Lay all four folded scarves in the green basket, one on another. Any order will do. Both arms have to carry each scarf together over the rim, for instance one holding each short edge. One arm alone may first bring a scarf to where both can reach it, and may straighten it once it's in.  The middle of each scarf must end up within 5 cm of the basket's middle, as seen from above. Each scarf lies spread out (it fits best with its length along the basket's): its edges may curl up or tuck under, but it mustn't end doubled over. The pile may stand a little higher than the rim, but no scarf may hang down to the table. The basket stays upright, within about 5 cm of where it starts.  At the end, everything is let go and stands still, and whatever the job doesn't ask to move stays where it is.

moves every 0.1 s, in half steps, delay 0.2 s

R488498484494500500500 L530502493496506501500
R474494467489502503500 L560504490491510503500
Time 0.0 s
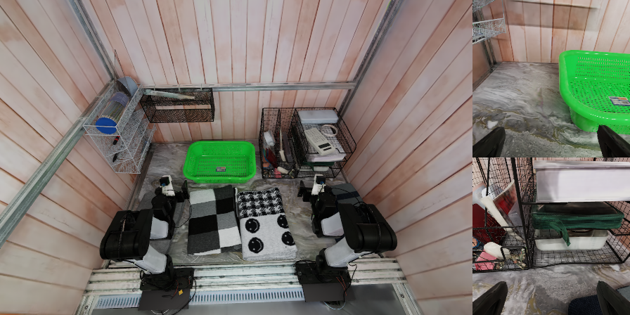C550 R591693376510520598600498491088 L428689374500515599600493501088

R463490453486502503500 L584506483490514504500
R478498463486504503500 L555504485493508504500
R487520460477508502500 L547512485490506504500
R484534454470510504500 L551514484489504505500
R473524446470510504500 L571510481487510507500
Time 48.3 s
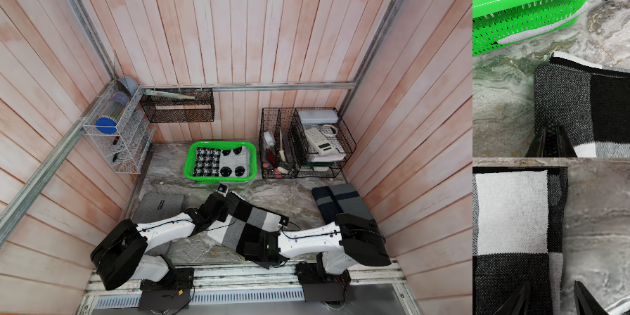C550 R544713311523586546591497459043 L485702350528572563592499461009

R492518486490502504500 L506496494
R493522481486502505500 L509492494
R493524479482502504500 L511488492
R495526474479502504500 L511486492
R495526474479502504500 L510486493
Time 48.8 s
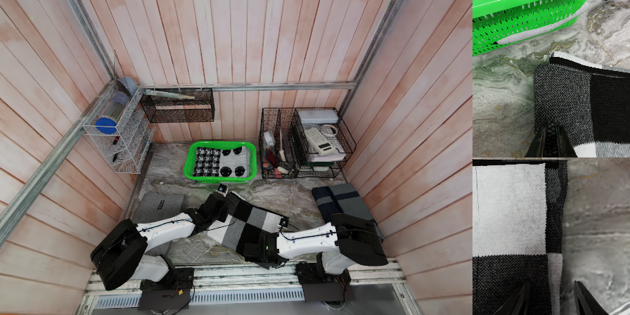C550 R544714311523586546591498458043 L485702350528573563592499461009

R495524474479502504460 L507490493
R493524476480502505460 L503492494
R500522475480502500480 L503492494
R500520477482502501493 L503492494
R500520477482502501493 L503492497
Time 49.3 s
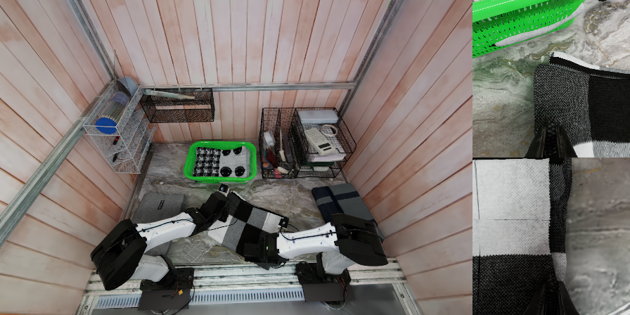C550 R543715311522587545591499458009 L486701350528573563592499460009

R500520477482500501493 L501494496
R500520477482500501493
R499520479482502501493
R499520479482502501493
R499520479482502501493
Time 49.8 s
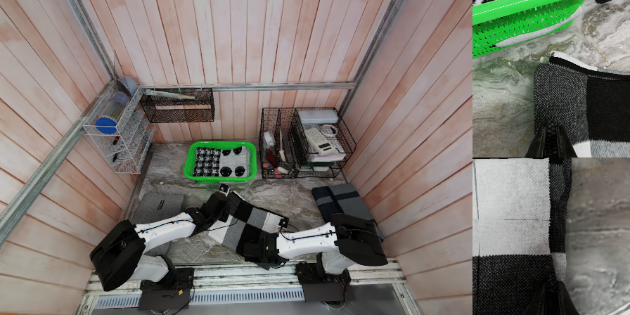C550 R543715311522587545591498458009 L486700349528573563592499461009

R500520477482502501493
R499520479482502501493
R499520479482502501493
R499520479482502501493
R504496487483492503493 L496484493500492500491
R510472499484484504493 L490466487500484500491
R510444507490480507493 L490446487500482500491
R510418516497480506492 L489436494501482501491
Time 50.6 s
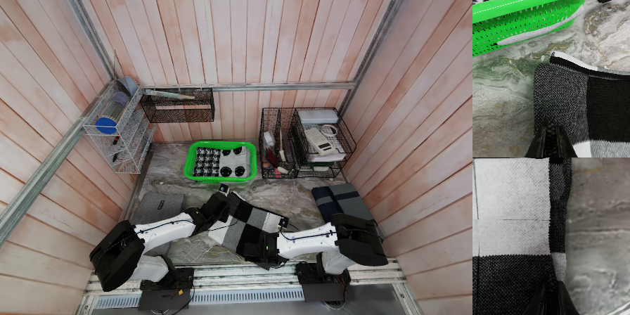C550 R543714310520588542591498460009 L486699348526573563593499463009

R508394526506478503493 L487428504500484503491
R504374535511476500493 L486422508501486504491
R502358540513476502493 L481406512504484504491
R506354538510476502493 L474398514506482503491
R508356540507476502493 L464392518507480504491
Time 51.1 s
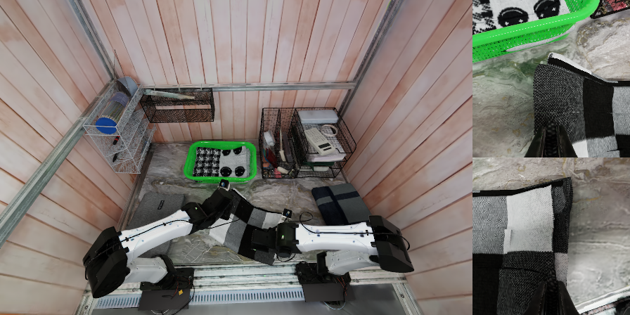C550 R542695316509588547594508468009 L488684346524574563594497467009

R504358541506476503493 L454394522506478506491
R492368552506476506493 L440402536504478507491
R482376562504474510493 L426412547501478507491
R487420544501478507493 L439450537498482510491
R488458520499480501493 L463484519498492510491
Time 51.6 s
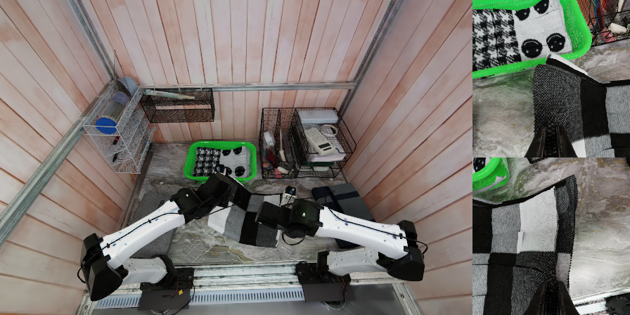C550 R540668327498585552595517476009 L483662351519571567597495478009

R490488498497484500493 L486512505496500513491
R490490496497488500493 L489518505497500511491
R493486498499492504493 L493514510500500508491
R493484498501492504493 L494510511501500507491
R494486500500494506493 L494508511
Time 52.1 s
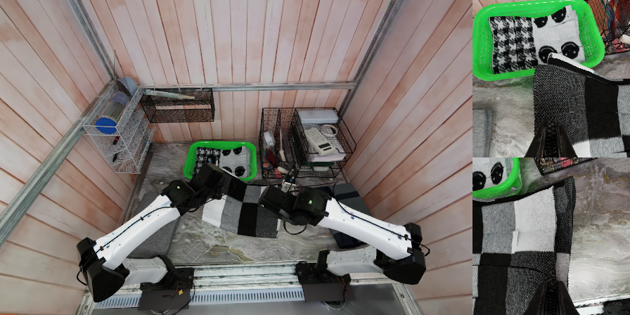C550 R540665329496586551597516481009 L479658352515573567598497481009

R494488500500496506493 L494506511
R496492499 L493502510
R497494497 L494500508
R497496497 L497500506
L497498506
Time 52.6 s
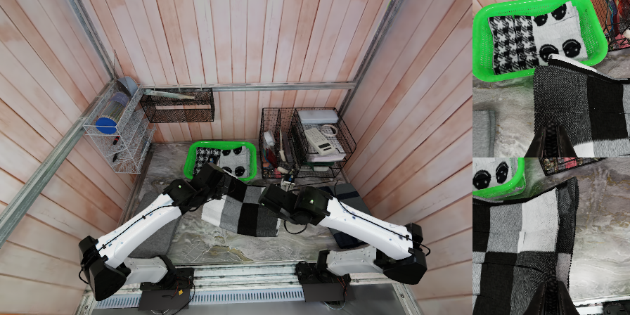C550 R539663329494585552597517483009 L479660353514573566598500479009

L500496506
L500496506
L500494506
L500496506
L499496504
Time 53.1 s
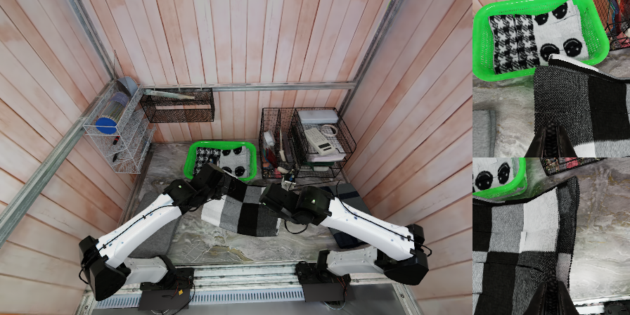C550 R539663329493585552597518483009 L479660353514574566598500479009

L499496504
L499496504
L499496504
L500496503
L500496503
L499496501
hold
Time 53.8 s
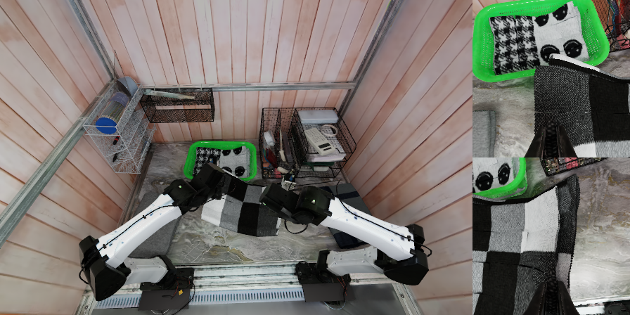C550 R539663330493585552597518483009 L479660353514573567598500480009

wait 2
R488488522500498503492 L486486520500496500491
R475474546501494507492 L471474539
R462464564501490513493 L461464554500494500492
R464480546498488507493 L478466538
R460492545497484506493 L485476534499506499492
